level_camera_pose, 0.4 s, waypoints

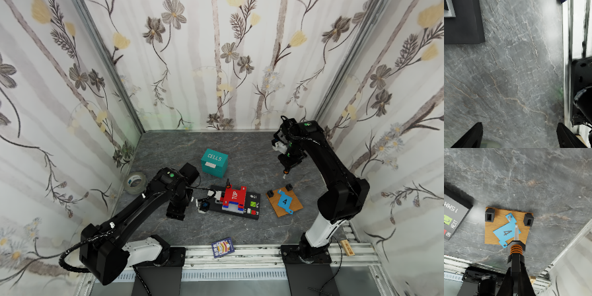R 299 685 447, 9 100 3, 87 -9 49, 7. L -163 750 281, -2 100 -1, -20 -1 -98, 80. Camera 908, 0 78 63, 100 0 0
R575671362509600503587491549007 L459687320498600499480499402080

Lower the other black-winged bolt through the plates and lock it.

R544662342495599510552494585000
